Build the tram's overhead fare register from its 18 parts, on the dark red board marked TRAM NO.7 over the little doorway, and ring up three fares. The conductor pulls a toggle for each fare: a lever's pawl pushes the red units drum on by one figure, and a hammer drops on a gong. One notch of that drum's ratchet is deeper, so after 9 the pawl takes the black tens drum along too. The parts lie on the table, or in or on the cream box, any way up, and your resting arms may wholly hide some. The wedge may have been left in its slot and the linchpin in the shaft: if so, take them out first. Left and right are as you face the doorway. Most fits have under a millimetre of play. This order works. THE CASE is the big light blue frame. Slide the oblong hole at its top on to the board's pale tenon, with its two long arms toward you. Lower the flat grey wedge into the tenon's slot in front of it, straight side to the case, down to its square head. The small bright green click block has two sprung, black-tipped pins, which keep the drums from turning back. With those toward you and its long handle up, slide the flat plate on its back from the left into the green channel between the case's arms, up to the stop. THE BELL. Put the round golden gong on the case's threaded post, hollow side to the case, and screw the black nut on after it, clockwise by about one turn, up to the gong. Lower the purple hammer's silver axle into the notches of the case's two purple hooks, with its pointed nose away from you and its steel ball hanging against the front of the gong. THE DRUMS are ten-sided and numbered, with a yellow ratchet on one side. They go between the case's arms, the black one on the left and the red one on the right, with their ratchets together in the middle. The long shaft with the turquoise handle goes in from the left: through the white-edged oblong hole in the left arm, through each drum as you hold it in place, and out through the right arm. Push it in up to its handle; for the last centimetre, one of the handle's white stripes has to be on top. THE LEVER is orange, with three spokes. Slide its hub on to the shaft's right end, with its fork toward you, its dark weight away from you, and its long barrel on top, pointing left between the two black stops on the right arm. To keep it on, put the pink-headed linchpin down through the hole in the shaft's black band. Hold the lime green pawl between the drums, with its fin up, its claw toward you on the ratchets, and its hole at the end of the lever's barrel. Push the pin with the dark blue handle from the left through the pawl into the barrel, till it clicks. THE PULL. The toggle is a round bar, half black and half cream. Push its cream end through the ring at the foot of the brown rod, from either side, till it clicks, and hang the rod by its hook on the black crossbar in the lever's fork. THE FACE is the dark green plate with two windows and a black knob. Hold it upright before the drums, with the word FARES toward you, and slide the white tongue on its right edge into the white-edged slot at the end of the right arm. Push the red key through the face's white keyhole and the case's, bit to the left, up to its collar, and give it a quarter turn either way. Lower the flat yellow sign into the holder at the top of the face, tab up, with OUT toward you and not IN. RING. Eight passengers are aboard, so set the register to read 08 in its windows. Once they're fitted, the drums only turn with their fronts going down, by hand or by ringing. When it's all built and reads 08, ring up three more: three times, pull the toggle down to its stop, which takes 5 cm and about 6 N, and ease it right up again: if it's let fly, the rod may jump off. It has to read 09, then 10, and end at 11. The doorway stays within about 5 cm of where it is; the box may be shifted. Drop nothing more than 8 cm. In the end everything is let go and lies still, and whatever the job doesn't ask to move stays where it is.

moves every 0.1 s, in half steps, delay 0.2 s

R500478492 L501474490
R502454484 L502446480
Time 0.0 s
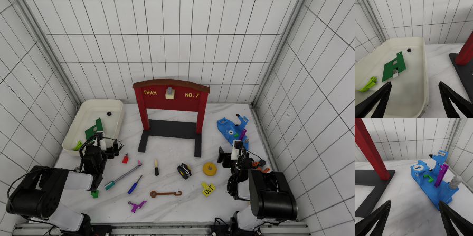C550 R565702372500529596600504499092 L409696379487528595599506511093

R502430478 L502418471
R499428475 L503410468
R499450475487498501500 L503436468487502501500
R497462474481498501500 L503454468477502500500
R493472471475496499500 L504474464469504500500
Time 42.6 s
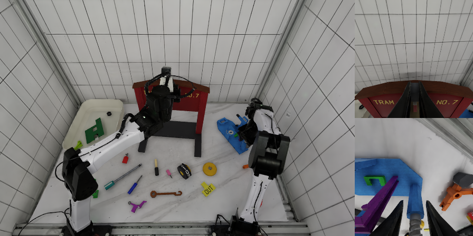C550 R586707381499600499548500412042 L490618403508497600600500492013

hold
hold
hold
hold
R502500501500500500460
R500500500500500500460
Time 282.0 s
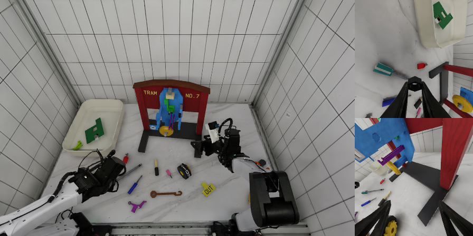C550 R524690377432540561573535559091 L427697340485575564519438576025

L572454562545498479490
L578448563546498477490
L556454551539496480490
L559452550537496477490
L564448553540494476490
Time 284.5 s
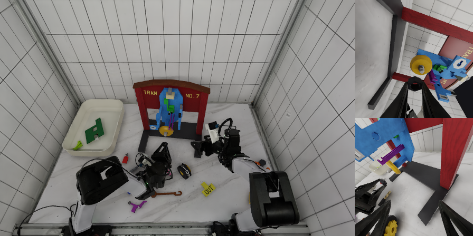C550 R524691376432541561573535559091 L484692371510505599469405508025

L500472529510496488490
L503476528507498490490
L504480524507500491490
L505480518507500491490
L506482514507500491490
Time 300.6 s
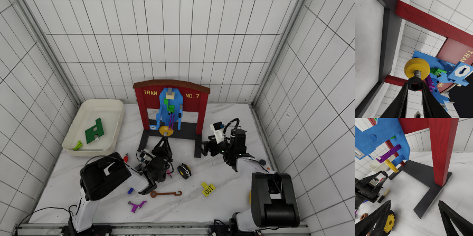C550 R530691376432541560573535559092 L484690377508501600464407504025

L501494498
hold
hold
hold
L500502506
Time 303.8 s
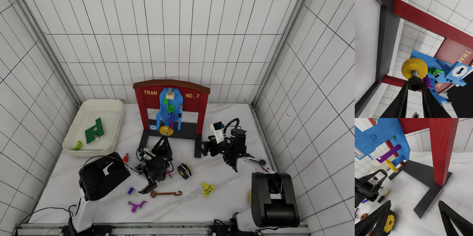C550 R530691376432541560573535559092 L484689378508500600462407503025

L501498504
L501500504
L499502504
L499502504
hold
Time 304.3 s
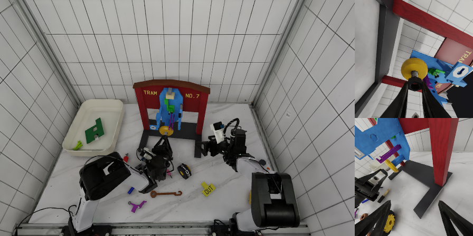C550 R530691376432541560573535559092 L484688378508500600462408503025

hold
L501502502
L501502502
L501502504
L502500509
L501500511
L502500515
L502502515
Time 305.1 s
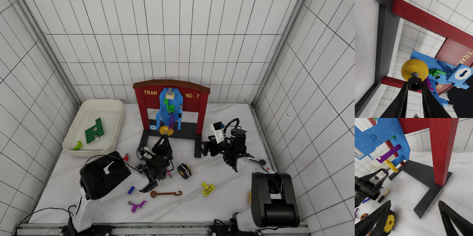C550 R530691376432541560573535559092 L484689379508500600462407503025

L501502511
L501502504
hold
hold
L501500504
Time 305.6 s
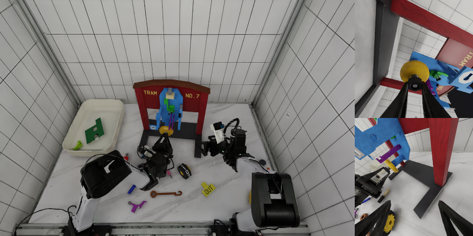C550 R530691376432541560573535559092 L484689381508500600462407503025

L500500508
L500500508504500545490
L500500506506498589490
L500500506511498625490
L500500506512498644490
L500500506513498655490
L500500506514498660490
L500498506513496663490
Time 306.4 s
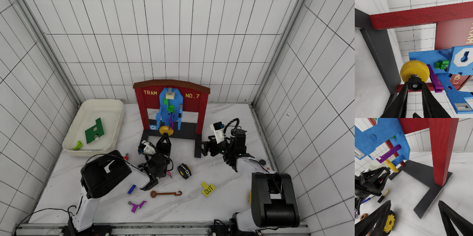C550 R530691376432541560573535559092 L484688382508500600516401498025

L501498504515496664490
L500498506510496621490
L500498506506498576490
L500498506506498583490
L500498506509496608490
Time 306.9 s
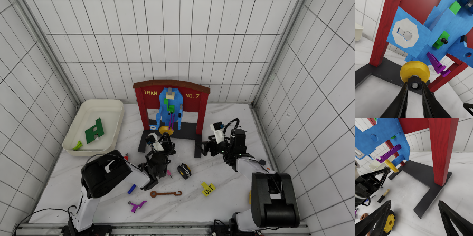C550 R530691376432541560573535559092 L484688382507499600585449493025

L500498506510496636490
L500498506512496651490
L501498504512496657490
L499498504511498661490
L499498504511498661490
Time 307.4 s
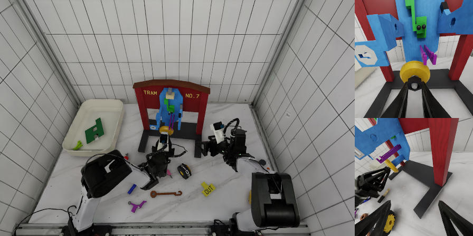C550 R530691376432541560573535559092 L484688382507499600599514493025

L499498504511498663490
L501498504508498619490
L501500504504498576490
L501500504506498583490
L501500504507498608490
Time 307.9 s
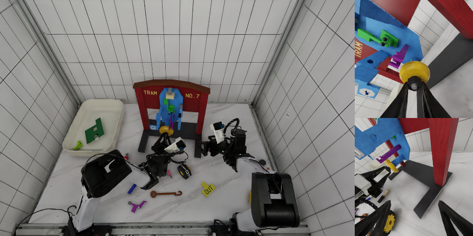C550 R530691376432541560573535559092 L485688382507499600553585497025

L501500504508498635490
L501500504511498648490
L499500504508498612490
L499500502505498572490
L499500502502500536490
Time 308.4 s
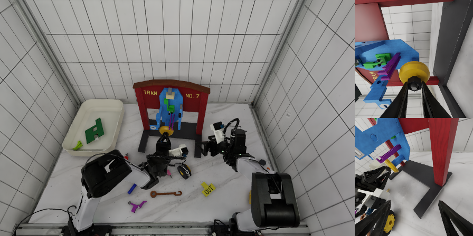C550 R530691376432541560573535559092 L485688383507499600489599502025

L499500502501500517490
L499500502500500508490
hold
hold
hold
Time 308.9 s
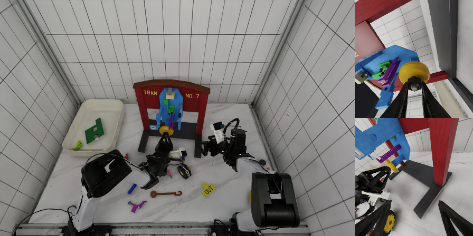C550 R530691376432541560573535559092 L485688383507499600466594503025

L501498504500504500518
L503498505502506499518
L503498505502506499516
L502494499
L506492493504504495500
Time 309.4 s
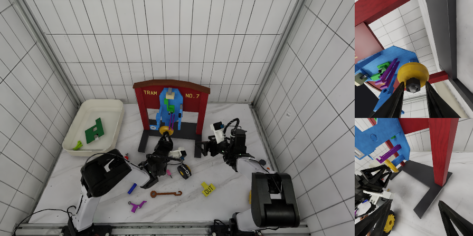C550 R530691376432541560573535559092 L484689384508500600465593503041

L504490493504502495500
L502490492504500495500
L502490494504500495500
L502492494
L499494496
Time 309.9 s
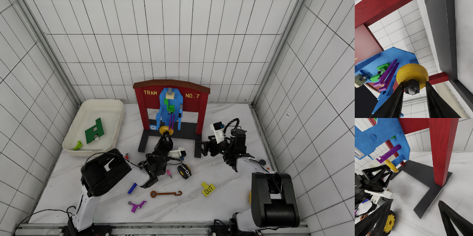C550 R530691376432541560573535559092 L485689384510500600464593504041

L499496496
L497500497
L497502497
L499502498
L499504498
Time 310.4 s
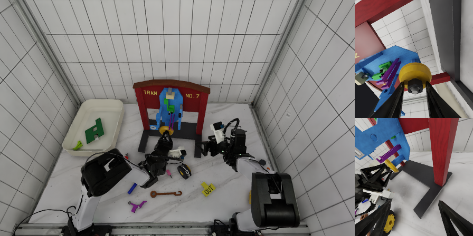C550 R530691376432541560573535559092 L485688384510498599466594505041

hold
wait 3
L500500500494500455500
L500500500490502410500
L500500500485504373500
L500500500484504355500
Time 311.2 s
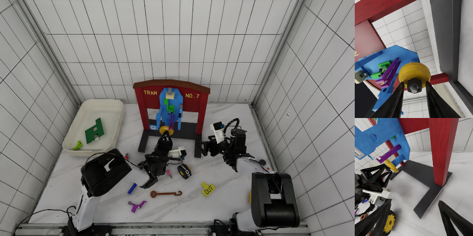C550 R530691376432541560573535559092 L485688384510498599475597504041

L500500500483504344500
L500500500484504340500
L500500500483504337500
L498500501483504337500
L498500501483504336500
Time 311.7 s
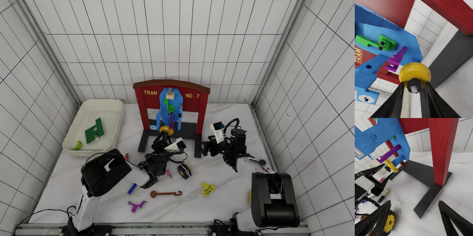C550 R530691376432541560573535559092 L485688384510498600557582496041

L498500501483504336500
L498500501483504336500
L498500501483504336500
L498500501483504336500
L498500501483504337500
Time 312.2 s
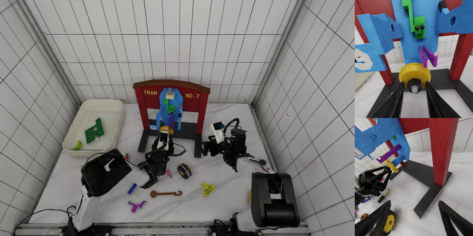C550 R530691376432541560573535559092 L484688384510499600600498490041

L498500501483504337500
L498500501483504337500
L498502501487502382500
L498500501493500429500
L498500501495500465500
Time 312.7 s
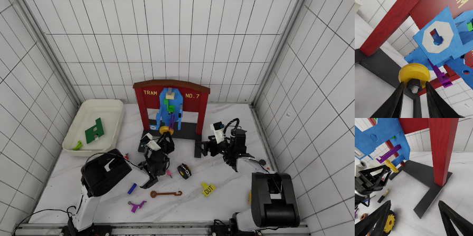C550 R530691376432541560573535559092 L484688384510499600553416494041

L499500502498500485500
L499500502498500493500
L499500502499500498460
L499502502499500502460
L499500502499500504475
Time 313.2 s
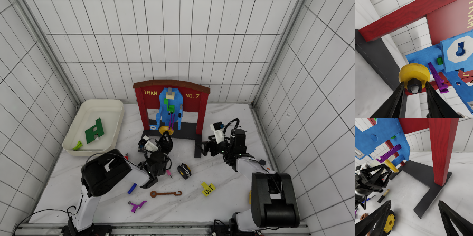C550 R530691376432541560573535559092 L484688384509499600532405496033

L499500502499500504476
L499500502499500504476
hold
hold
hold
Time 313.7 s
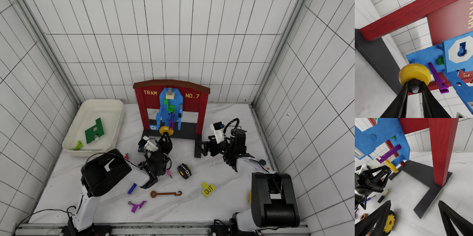C550 R530691376432541560573535559092 L484688384509499600532405496025

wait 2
L501500502
L501500502504498545490
L501500502509496588490
L499500502512496622490
L500500500513496639490
L502500501515496647490
